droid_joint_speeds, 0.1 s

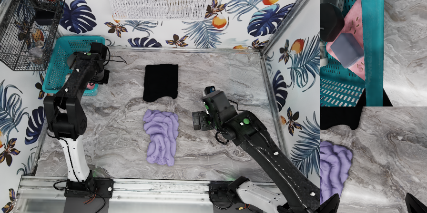R joints 33 72 69 -60 11 19, 267 -170 197, 47 9 -88, 19 -98 0, 91. L joints -4 128 112 -61 -19 0, 487 329 85, 23 31 -92, 1 -95 -32, 13. Camera 1 -1 871, 41 2 -91, 3 -100 -1

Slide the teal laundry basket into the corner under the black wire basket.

[0.00, 0.00, 0.00, 0.00, 0.00, 0.00, 0.02, 0.03, 0.10, 0.17, -0.06, 0.01, 0.04, 1.00]
